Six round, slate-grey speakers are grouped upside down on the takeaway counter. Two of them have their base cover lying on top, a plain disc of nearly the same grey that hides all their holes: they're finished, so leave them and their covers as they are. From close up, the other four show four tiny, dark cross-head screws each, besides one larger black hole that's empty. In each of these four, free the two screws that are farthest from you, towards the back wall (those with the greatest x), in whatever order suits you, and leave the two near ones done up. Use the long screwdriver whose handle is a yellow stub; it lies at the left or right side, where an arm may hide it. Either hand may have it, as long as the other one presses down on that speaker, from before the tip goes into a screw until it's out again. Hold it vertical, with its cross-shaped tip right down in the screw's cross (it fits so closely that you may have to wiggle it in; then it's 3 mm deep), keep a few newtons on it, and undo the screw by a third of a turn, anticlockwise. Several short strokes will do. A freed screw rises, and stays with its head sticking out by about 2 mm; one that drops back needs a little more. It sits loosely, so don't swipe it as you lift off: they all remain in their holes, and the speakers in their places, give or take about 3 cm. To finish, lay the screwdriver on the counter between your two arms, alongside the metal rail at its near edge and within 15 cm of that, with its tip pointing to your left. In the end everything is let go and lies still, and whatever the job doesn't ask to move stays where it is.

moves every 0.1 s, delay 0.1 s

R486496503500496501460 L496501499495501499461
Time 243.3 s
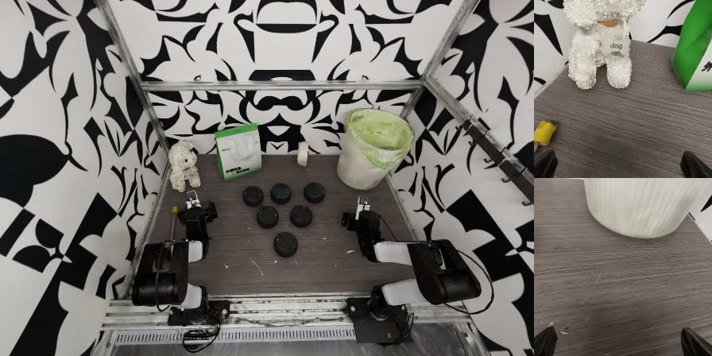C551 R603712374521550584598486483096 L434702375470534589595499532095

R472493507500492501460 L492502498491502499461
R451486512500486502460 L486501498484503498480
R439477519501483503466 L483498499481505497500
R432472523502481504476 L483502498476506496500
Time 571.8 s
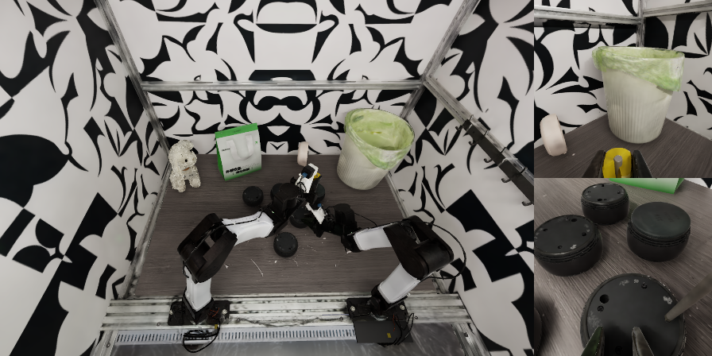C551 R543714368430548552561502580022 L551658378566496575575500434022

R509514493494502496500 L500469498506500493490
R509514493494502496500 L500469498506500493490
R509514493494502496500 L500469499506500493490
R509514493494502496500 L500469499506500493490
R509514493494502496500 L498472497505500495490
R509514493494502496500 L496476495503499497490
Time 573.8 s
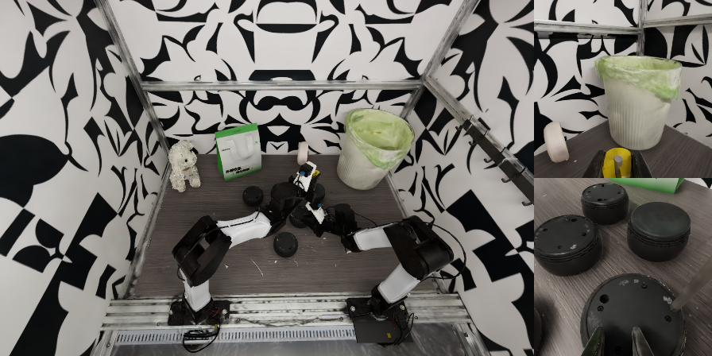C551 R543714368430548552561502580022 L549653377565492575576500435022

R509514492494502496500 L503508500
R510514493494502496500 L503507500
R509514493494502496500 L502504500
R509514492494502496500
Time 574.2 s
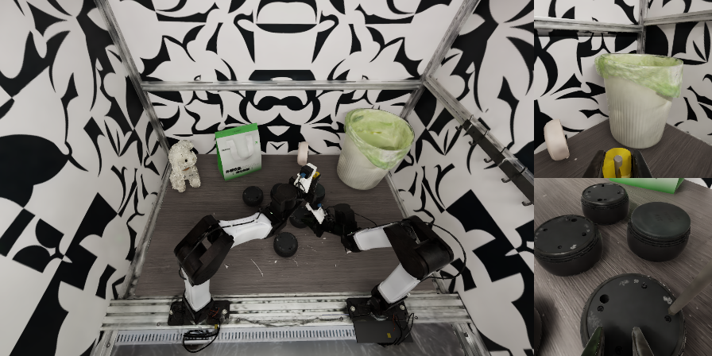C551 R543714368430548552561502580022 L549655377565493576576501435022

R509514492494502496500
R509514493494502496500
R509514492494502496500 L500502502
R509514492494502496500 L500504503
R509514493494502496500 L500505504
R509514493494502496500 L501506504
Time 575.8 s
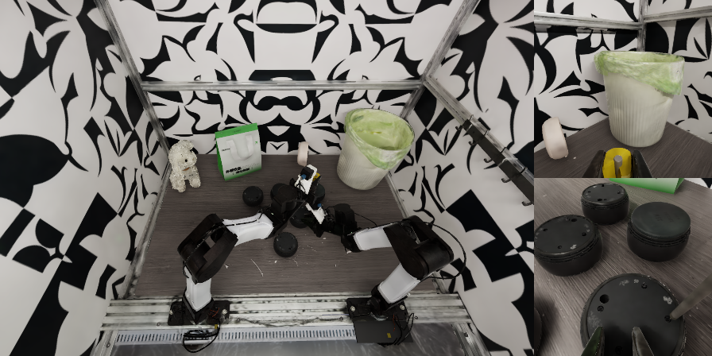C551 R543714368430548552561502580022 L550658378565493576576501435022

R509514493494502496500 L503525506493500509490
R509514493494502496500 L507525509492500511490
R509514493494502496500 L511520500497500511490
R510514493494502496500 L515515489503501510490
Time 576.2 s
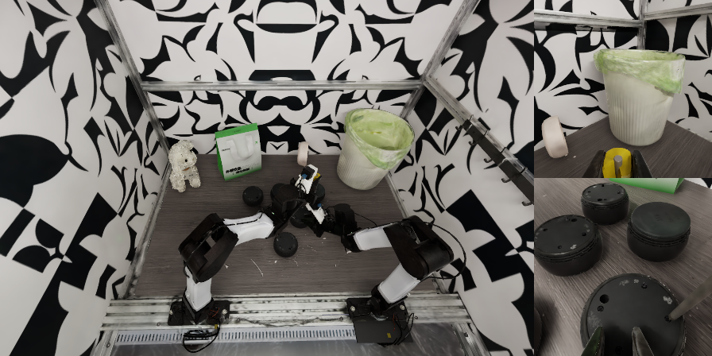C551 R543714368430548552561502580022 L551658379565495576576501435022

R509514493494502496500 L501517486504501504490
R509514492494502496500 L488519486502501497490
R509515492494502496500 L479525501493500496490
R509514493494502496500 L479532513484500498490
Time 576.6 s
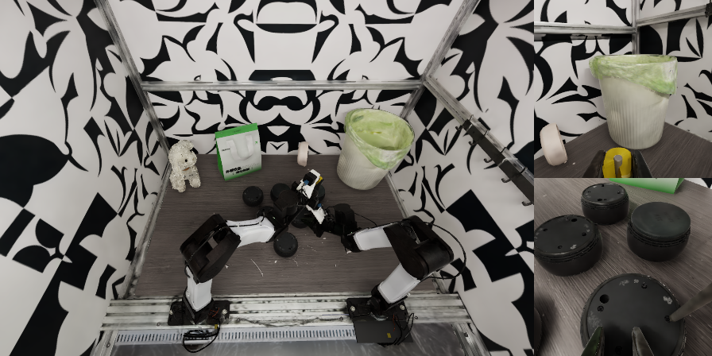C551 R543714368430548552561502580022 L550658374566486574575505434022

R509514493494502496500 L489533526479499506490
R509514493494502496500 L499533529478499513490
R509514493494502496500 L514527518486499518490
R509514493494502496500 L522521506494499519490
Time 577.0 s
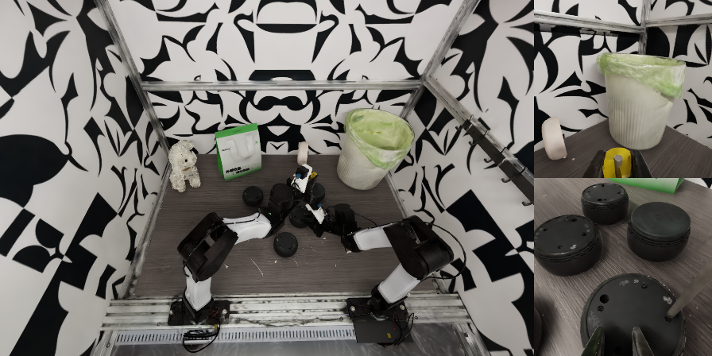C551 R543714368430548552561502580022 L549658381565494575575497434022

R509514493494502496500 L516517490503500513490
R509514493494502496500 L509512480509500508490
R509514493494502496500 L495517481505500500490
R509514493494502496500 L484521485500499495490
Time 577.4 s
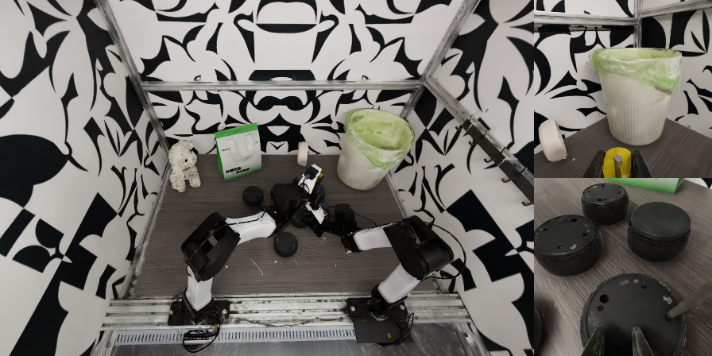C551 R543714368430548552561502580022 L553658376567491574574506434022

R509514493494502496500 L481527501489499497490
R509514493494502496500 L485534514480499501490
R509514493494502496500 L499533520478499508490
R509514493494502496500 L511532520479500515490
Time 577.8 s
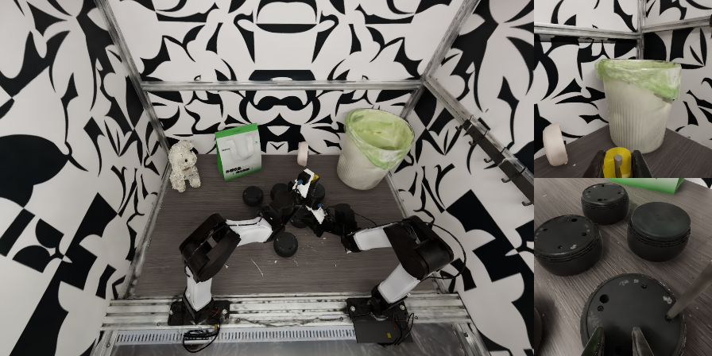C551 R543714368430548552561502580022 L548657378564487576576498435022

R509514493494502496500 L521526507487501518490
R509515493494502496500 L524519496496501517490
R509514493494502496500 L511516491500501511490
R509514493494502496500 L502514490501501506490
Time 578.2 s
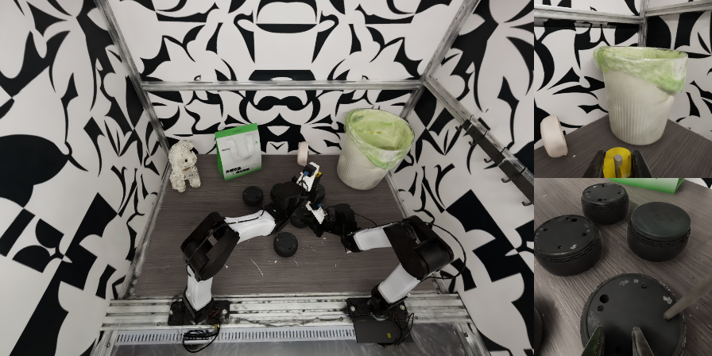C551 R543714368430548552561502580022 L553658379566496575575504434022

R509514493494502496500 L493513494500500501490
R509514493494502496500 L490512495500500499490
R509514493494502496500 L492512496
R509514493494502496500 L493507500497500500490
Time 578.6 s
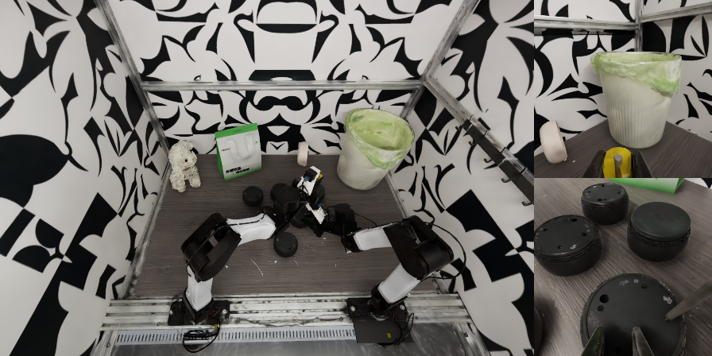C551 R543714368430548552561502580022 L552658377566490575575504434022

R509514493494502496500 L493503504495500500490
R509514493494502496500 L493503505495500500490
R509514493494502496500 L494503504495500501490
R509514493494502496500 L495504503496500501490
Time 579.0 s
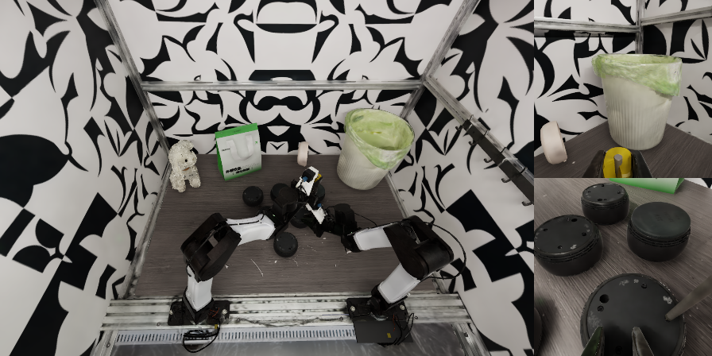C551 R543714368430548552561502580022 L551658377565490575575502434022

R509514493494502496500 L495504502496500502490
R509514492494502496500 L495503502496500502490
R509514493494502496500 L495504502496500502490
R509514493494502496500 L496504501497500502490
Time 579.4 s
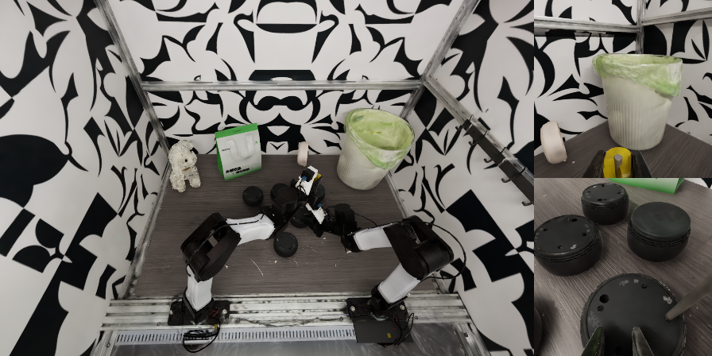C551 R543714368430548552561502580022 L551658378565490575575501434022

R509514493494502496500 L498504500497500502490
R509514493494502496500 L499504500
R509514493494502496500 L499503500
R509514493494502496500 L499504500
